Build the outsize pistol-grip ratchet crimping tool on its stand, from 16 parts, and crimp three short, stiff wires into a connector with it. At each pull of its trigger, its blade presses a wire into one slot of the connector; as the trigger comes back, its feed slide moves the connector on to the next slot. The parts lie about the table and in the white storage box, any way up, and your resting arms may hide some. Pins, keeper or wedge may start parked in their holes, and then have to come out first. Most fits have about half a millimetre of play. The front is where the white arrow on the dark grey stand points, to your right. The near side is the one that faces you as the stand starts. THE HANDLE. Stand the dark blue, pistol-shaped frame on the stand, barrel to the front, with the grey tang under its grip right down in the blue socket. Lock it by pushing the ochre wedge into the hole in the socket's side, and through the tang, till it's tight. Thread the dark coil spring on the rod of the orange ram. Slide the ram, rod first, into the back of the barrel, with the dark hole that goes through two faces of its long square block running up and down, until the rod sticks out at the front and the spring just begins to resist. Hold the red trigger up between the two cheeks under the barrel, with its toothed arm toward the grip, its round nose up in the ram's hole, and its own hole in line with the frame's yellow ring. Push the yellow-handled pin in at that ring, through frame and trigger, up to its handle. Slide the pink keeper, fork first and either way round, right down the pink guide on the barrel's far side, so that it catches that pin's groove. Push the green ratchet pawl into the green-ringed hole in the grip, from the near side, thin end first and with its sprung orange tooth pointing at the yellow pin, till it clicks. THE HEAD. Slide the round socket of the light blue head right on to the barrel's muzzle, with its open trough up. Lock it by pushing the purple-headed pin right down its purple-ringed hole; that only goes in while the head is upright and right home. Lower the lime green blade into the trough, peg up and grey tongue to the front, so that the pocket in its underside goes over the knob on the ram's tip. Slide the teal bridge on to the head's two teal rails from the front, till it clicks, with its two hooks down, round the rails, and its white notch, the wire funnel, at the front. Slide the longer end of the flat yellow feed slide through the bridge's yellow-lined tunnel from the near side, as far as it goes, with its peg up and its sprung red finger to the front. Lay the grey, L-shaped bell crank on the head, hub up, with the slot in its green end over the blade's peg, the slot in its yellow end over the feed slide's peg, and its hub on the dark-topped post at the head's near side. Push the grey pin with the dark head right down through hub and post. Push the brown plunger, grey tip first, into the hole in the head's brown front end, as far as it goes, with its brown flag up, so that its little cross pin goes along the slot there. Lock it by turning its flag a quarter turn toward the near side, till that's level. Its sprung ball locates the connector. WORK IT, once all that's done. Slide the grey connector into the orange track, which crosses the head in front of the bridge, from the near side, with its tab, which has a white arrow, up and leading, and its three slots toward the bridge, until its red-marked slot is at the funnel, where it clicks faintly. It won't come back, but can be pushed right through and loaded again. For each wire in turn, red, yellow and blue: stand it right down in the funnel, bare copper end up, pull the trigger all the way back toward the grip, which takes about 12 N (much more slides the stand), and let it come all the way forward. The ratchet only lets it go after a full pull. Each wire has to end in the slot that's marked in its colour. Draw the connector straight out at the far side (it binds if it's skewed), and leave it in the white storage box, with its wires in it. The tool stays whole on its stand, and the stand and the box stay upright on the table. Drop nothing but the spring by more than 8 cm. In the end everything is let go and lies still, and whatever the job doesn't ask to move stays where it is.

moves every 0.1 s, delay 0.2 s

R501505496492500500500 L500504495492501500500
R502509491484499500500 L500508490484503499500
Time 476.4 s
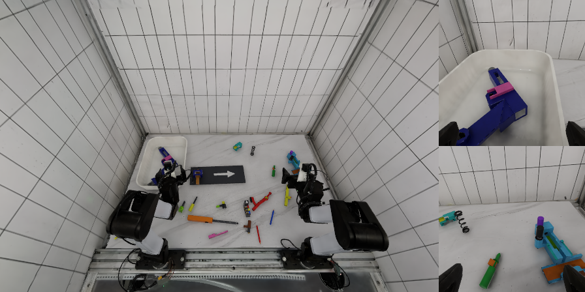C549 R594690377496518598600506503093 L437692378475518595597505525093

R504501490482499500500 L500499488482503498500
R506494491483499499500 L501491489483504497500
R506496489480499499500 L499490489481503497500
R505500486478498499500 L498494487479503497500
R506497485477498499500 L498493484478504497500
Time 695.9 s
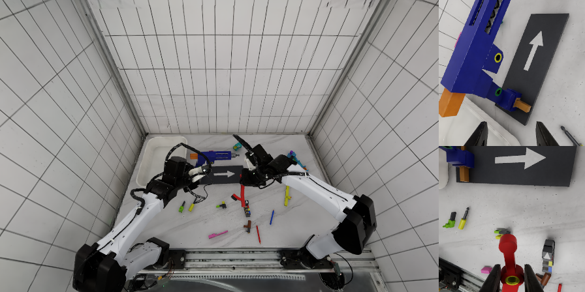C549 R524677349460588524591537516021 L477674358539568562544546423037

R479489504506494506490 L516499481476498491500
R486493506505496505490 L517497480474498490500
R487494506504497505490 L518497478472497489500
R487494506504497505490 L517498477471497489500
R487495506504497505490 L517498476471497489500
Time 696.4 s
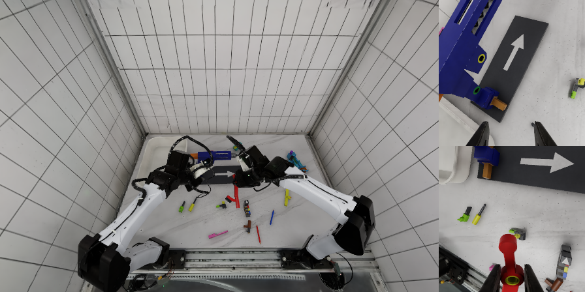C549 R519674348455586525589540524021 L480672355543577547552522417037

R489496505503497504490 L517498475471497489494
R492498503502498503490 L517497475470497489494
R494500501 L517495476470497489500
R497501500 L517495476470497488500
R499502499 L516494475470497488500
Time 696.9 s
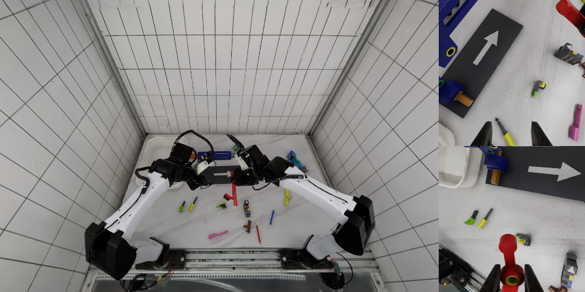C549 R516672349451583527586543527021 L485671350551582526558489419032

R501502499 L516494476470496488500
R501502499 L515492477470496488500
L515492478470496488500
L515491478470496488500
L515491478470496488500
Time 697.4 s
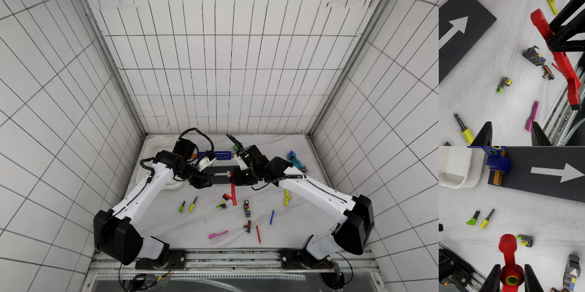C549 R515673349450583527586543528021 L490670344560580504560458432032

L515489479470496488500
R501502500 L515489480470495488500
L515488481471495488500
L515488482471495488500
L514492485477497490500
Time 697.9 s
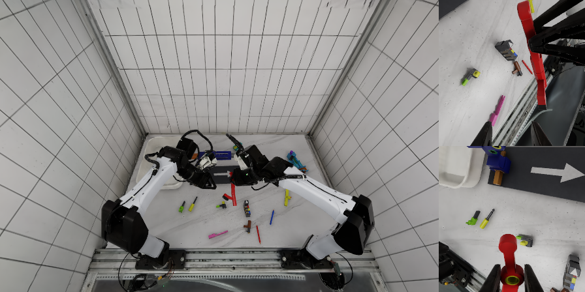C549 R515673349450583527586543528021 L495669338569571485558433453032

L513495487482498492500
L512498488486499494500
L512501488488500496500
L512502488489501496500
L513502488490502496500
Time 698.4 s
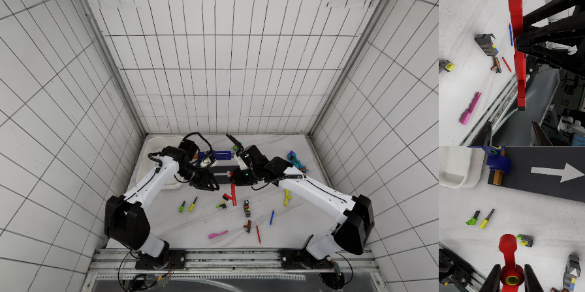C549 R515673349450583527586543528021 L498668336575563478555423468032

L511502489491502496500
L508501491492502497500
L506500493493502497500
L506500493494502498500
L505500493494502498500
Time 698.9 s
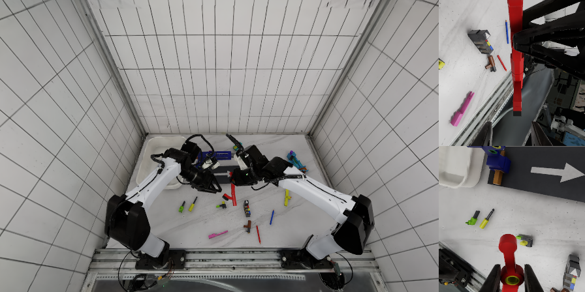C549 R515673349450583527586543528021 L500669335576560476554421471032

L505500493494502498500
L504500494495502498500
L502500495496501499500
L501499496
L500500497
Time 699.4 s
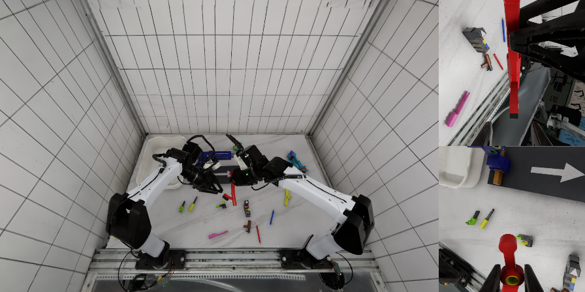C549 R515673349450583527586543528021 L501669334577558473552419474032

hold
hold
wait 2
L506505500501499499500
L512508500
L515509501502498498500
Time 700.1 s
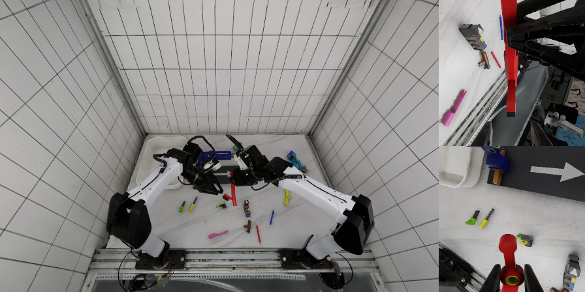C549 R516673349451583526586543527021 L501670333577557471552418476032

L514503504504498497500
L511500505505498497500
L509497503505499497500
L508497501505499497500
L507498500504500498500
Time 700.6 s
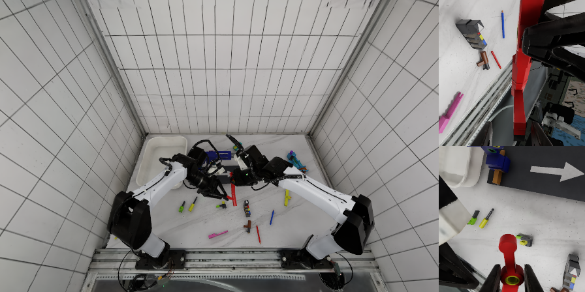C549 R516673349451583526586543527021 L506675331576557470553418478032

L506497499504500498500
L506497500505500498500
L504497501505500498500
L502495502505499498500
L501493504506499498500
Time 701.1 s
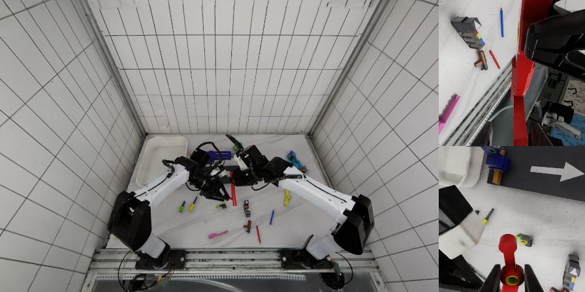C549 R516673349451583526586543527021 L508677329576557468553418479032

L501493504505499498500
L501493504505499498500
L501493503505500498500
L501494503505500499500
L500496502504500499500
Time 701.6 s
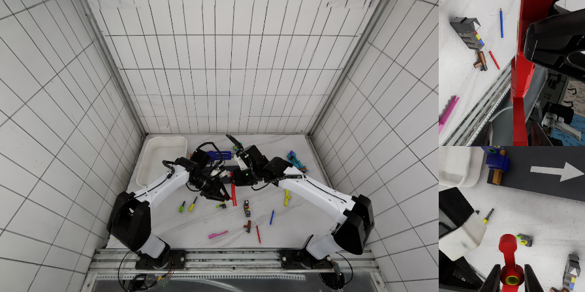C549 R516673349451583526586543527021 L508676329577556470552417478032

L500498502
L500500502
hold
hold
hold
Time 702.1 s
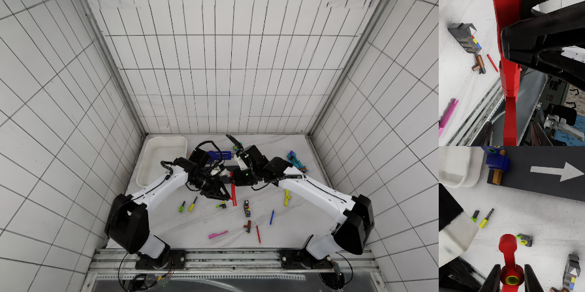C549 R516673349451583526586543527021 L509675330578556472550417475032

hold
hold
hold
hold
L500500500500500500469
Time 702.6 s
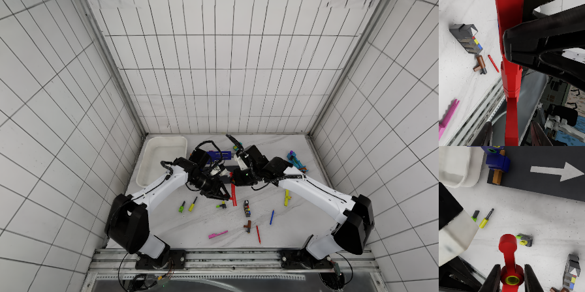C549 R516673349451583526586543527021 L508675330578557472551418475032

L500500500500500500469
L500500500500500500489
L500500500499500500492
L500500500499500500492
L500500500499500500492
